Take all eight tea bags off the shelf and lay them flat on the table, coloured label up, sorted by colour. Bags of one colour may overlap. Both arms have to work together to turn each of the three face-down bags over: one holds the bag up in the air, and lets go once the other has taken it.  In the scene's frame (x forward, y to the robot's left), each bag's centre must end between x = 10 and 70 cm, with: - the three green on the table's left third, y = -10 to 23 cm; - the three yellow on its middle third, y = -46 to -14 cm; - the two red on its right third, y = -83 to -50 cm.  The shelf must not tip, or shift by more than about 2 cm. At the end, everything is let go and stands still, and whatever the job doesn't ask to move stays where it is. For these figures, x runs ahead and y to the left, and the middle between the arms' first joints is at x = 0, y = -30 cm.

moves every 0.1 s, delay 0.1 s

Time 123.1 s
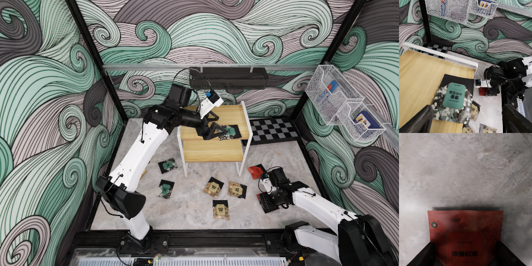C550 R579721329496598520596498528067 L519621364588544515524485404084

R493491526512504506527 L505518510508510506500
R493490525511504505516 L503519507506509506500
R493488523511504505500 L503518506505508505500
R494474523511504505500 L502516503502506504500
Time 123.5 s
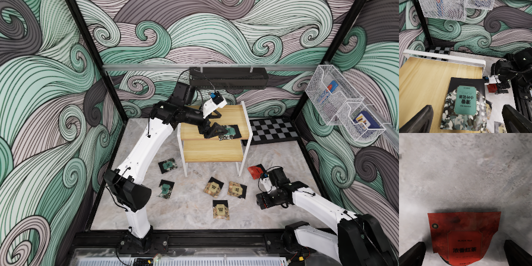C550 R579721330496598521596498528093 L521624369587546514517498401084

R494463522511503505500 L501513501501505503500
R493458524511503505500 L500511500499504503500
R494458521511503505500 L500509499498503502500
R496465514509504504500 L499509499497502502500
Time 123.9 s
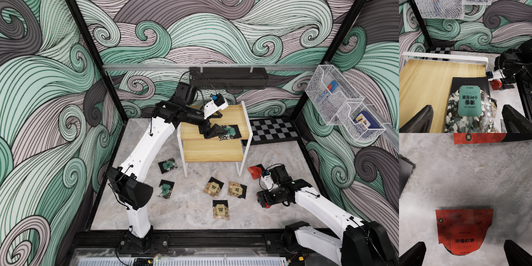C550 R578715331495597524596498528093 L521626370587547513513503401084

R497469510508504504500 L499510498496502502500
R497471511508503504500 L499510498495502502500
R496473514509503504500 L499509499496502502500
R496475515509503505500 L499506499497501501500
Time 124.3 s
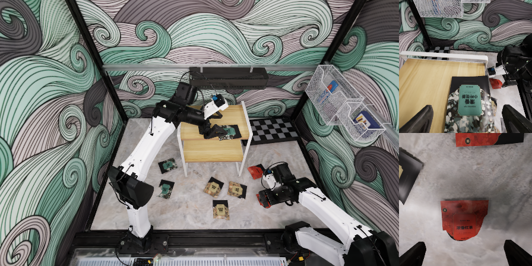C550 R579709329495597522596498528093 L521627370587549512512502401084

R496475516510504505500 L499503498
R496475517510504505500 L500499498
R495474518511503505500 L500499498
R495476519511503505500
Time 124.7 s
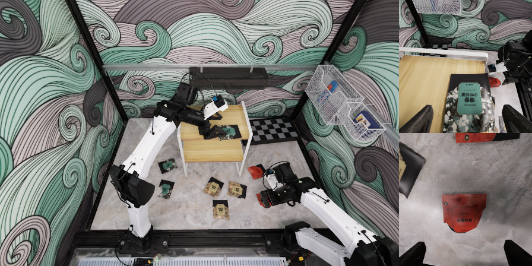C550 R579707328495598521596499527093 L521629370586549510511500401084

R494479519511503505500
R494481520511503505500
R494482521511503505500
R494482522511503505500
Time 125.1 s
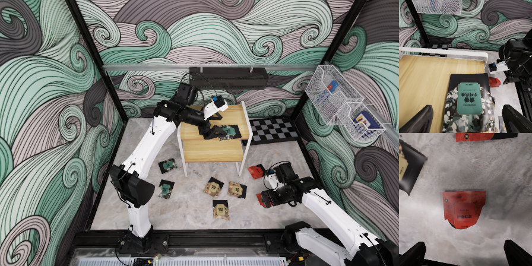C550 R580706327495598521596499527093 L521629370586549510511500401084

R493482523512503505500 L500498499
R494484521511503504500 L500497499
R495489517508502503500 L500496499
R497495511505502502500 L500496499
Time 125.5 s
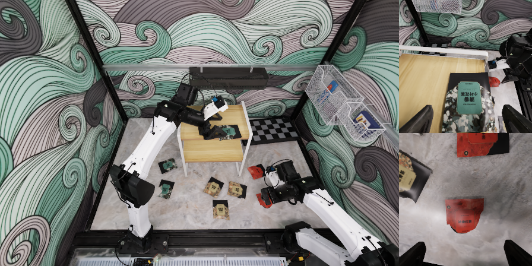C550 R579702330493596527597499526093 L521629370586550510511499401084

R498498506 L500496499
R499500502 L500496499
L500497500
L500498500
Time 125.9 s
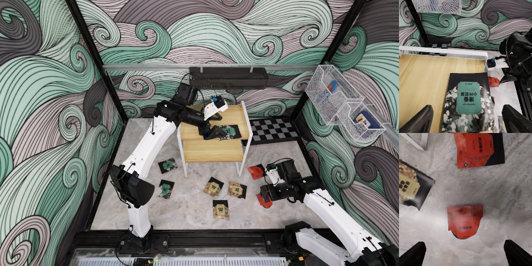C550 R578701333492595531597500524093 L521629369586550510511500401084

R501502499
R501502499
R501502499
R500502499
R500502499
R501501499
R501501499
R501501499 L504509500499497500500
R500501499 L508518500499493500500
L506521502499493500500
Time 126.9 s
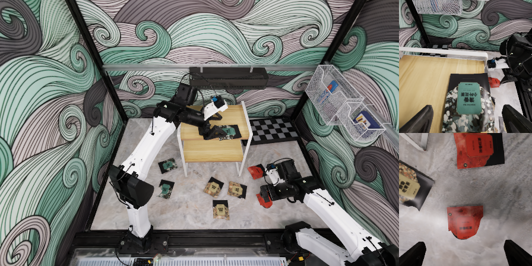C550 R578701333492595531597500524093 L521630369586549511512500401084

L506516505501495500500
L503513509502496500500
L501517507501497501500
L499516504499497502495
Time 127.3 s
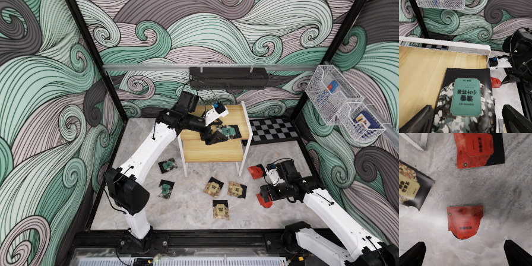C550 R578701333492595531597500524093 L522635369586549513515499401084

L499512502498498502495
L499511502497498503492
L499511502497498503492
L499511502497498503492
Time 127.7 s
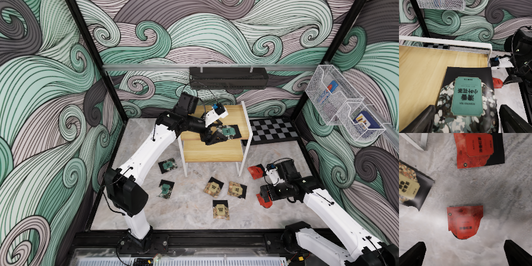C550 R578701333492595531597500524093 L522636369587548514516500401075

L499511502497498503492
L499509502498498503492
L500508503498498502492
L500506503499498502492
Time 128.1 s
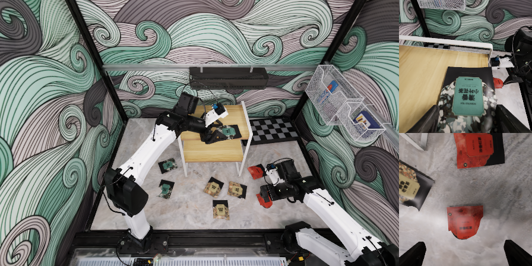C550 R578701333492595531597500524093 L522636369586548514516500401068

L501504504500499501495
L501496504500499501506
L501489504
L495477503
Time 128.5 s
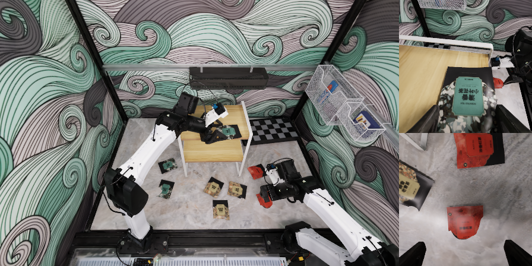C550 R578701333492595531597500524093 L522635369586548515517500401068

L490472502
L491485501497499502500
L494500501496500503500
L497512503495501503500
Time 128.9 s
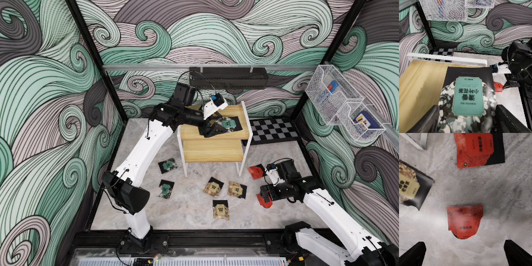C550 R578701333492595531597500524093 L521624368587546517518503402068

L499513504496501503500
L500509506
L501506505
L501504505
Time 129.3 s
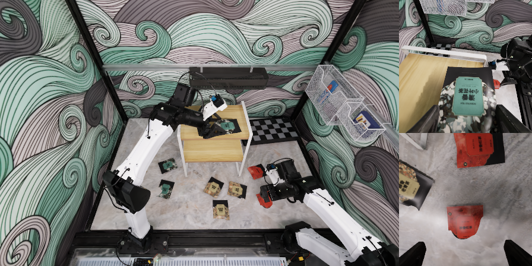C550 R578701333492595531597500524093 L520626368586549515518500402068

L500502503
hold
L501498499
L501498499
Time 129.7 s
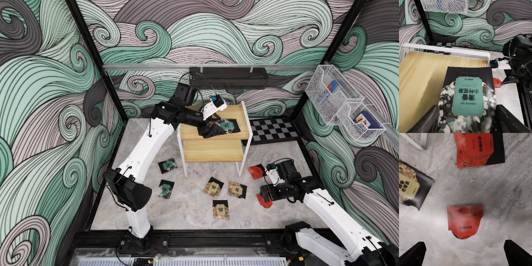C550 R578701333492595531597500524093 L520628369585550515518500402068

L501499499
hold
hold
hold
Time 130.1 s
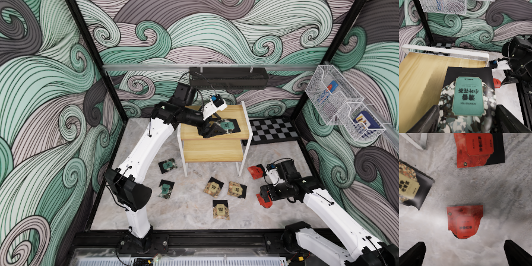C550 R578701333492595531597500524093 L520627369586550515517500401068

L493500487500499500500
L486500474500498500500
L479499462501497501500
L482489468503497499500
L480487470505496499500
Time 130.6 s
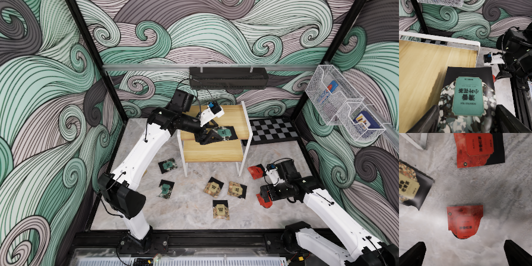C550 R578701333492595531597500524093 L516630362585552513517497402068

L477495473504494500500
L473506469501493502500
L479503477501494501500
L475504481502493501500
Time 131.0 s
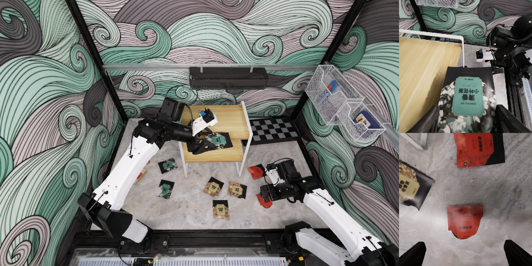C550 R578701333492595531597500524093 L510629351585551516519499402068

L470511484501492501500
L464519481500491502500
L473512485501493501500
L474513488502494500500
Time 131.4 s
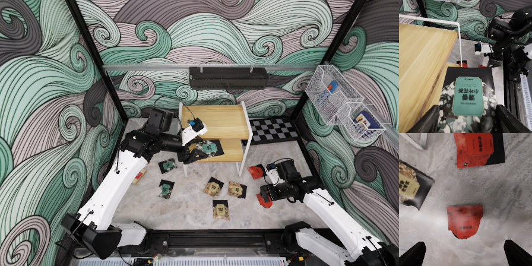C550 R578701333492595531597500524093 L501632345583551520524499403068

L472520491501494501500
L466530490500493501500
L476520491501495500500
L477519490502496500500
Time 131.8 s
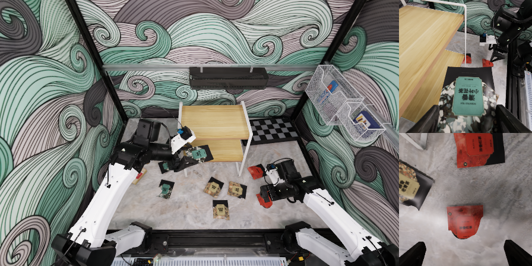C550 R578701333492595531597500524093 L491639342581553527533498405068

L476521492502495500500
L470530493501493500500
L478522493502496500500
L479521493502496499500
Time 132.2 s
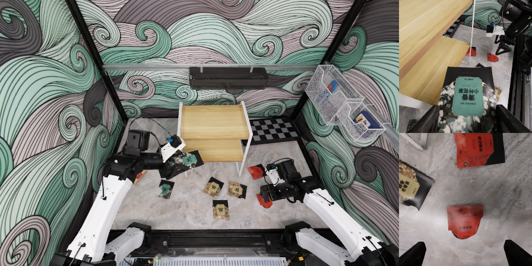C550 R578701333492595531597500524093 L483646341578553533540498408068

L478523494502495499500
L472532493501493499500
L480523494502496500500
L481522494502496500500
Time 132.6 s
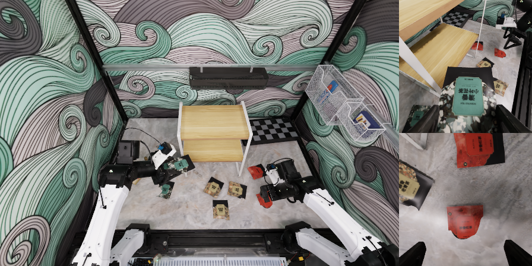C550 R578701333492595531597500524093 L474654340575553540548497412068

L479525494502495500500
L472534493500492499500
L481526493500495500500
L482525492500495499500
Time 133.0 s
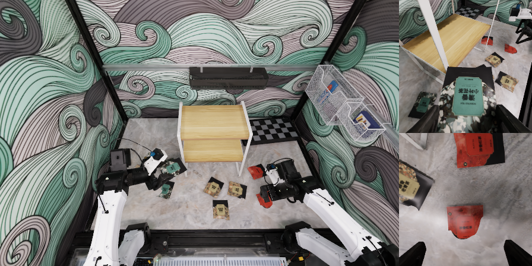C550 R578701333492595531597500524093 L466662340571553547556498417068

L480527492501494499500
L474534491500491499500
L483526491500494499500
L484525491501495499500
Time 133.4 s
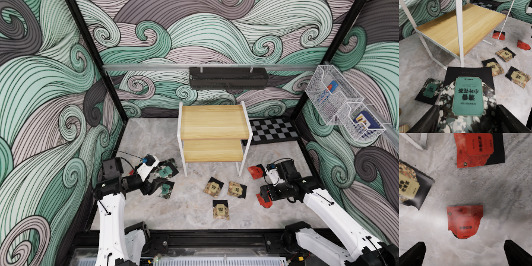C550 R578701333492595531597500524093 L457670340565553554565498424068

L482526492501493499500
L475533492500490498500
L485526492500494498500
L485525493501494499500
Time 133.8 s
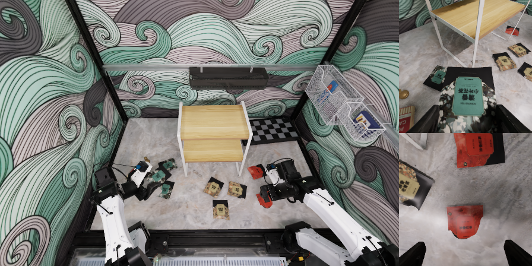C550 R578701333492595531597500524093 L449678339558553562573499432068

L483528493501493498500
L477534493501490498500
L484526495501493498500
L486525495503494500500
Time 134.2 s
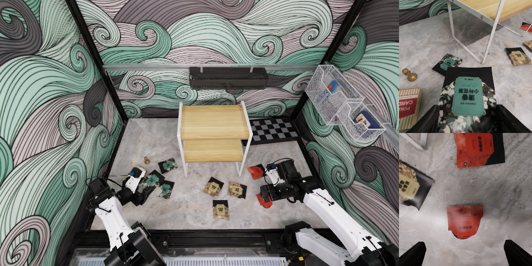C550 R578701333492595531597500524093 L441687337552553568581497441068

L484527495504492500500
L478534493503489499500
L486526495502493499500
L486526495503494500500
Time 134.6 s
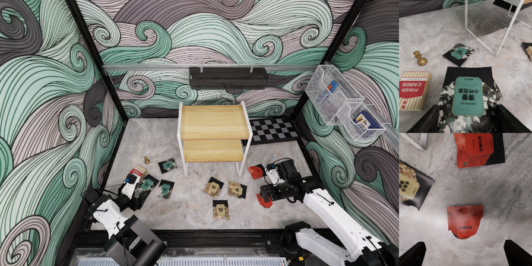C550 R578701333492595531597500524093 L434696336544552573587496450068

L485528495504493501500
L481535492503490500500
L489527494502493500500
L496526497503497502500
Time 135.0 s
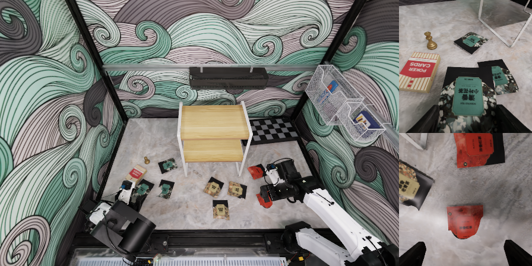C550 R578701333492595531597500524093 L428704335538551577591496458068

L501528500503500502500
L504529499
L504524499
L501513500503500503500
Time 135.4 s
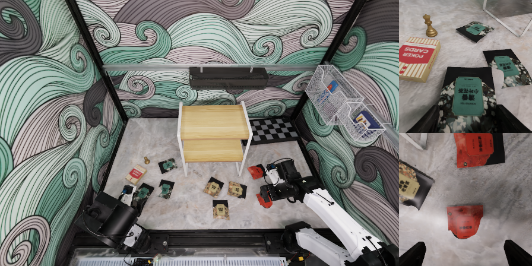C550 R578701333492595531597500524093 L427715334536551578592495460068

L502508500503500502500
L505504499
L507503498
L509501497500500497526
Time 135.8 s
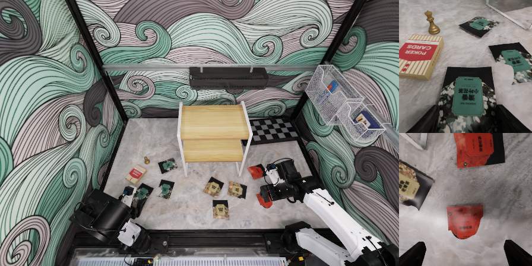C550 R578701333492595531597500524093 L425717335534551579592501460068

L510501496500500496526
L511499496500500495516
L511497496500500495500
L510482497499500495500
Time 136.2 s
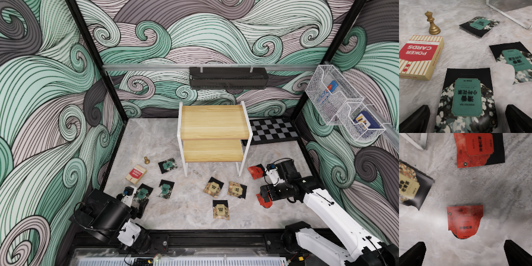C550 R578701333492595531597500524093 L425717335534550580592502460092

L508466497499500496500
L504452491500500497500
L503447483498500494500
L510465482497500490500
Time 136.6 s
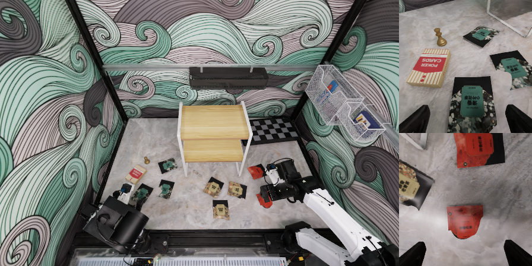C550 R578701333492595531597500524093 L422707335530550581592508461092

L519482486497502488500
L524495491497503489500
L517497495498502492500
L512498497499501495500
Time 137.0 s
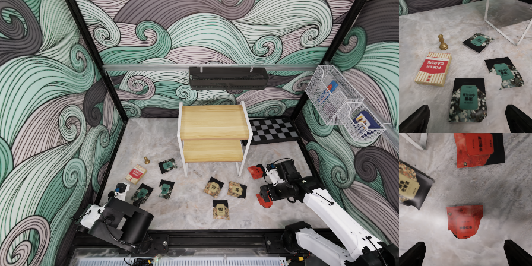C550 R578701333492595531597500524093 L423701332533550580592503461092

L509498498499501496500
L507498498499500497500
L505499499
L503500499
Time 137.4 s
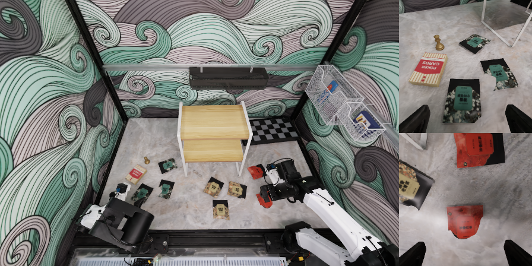C550 R578701333492595531597500524093 L425700331534550580592500460092

L502501500
hold
hold
hold
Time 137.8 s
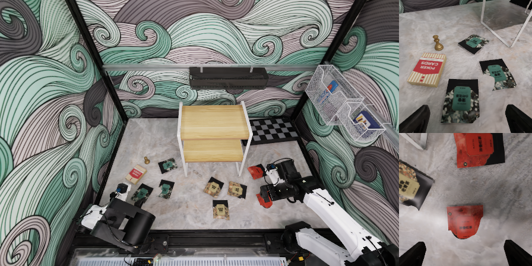C550 R578701333492595531597500524093 L425700331535550580592499461092

hold
hold
hold
hold
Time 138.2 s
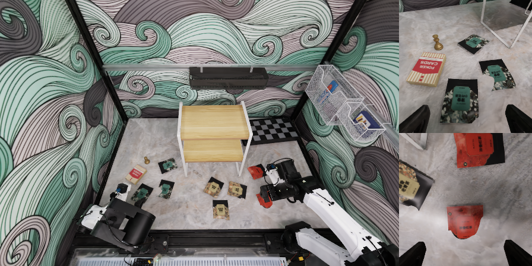C550 R578701333492595531597500524093 L426700331535550580592498461092

hold
hold
hold
hold
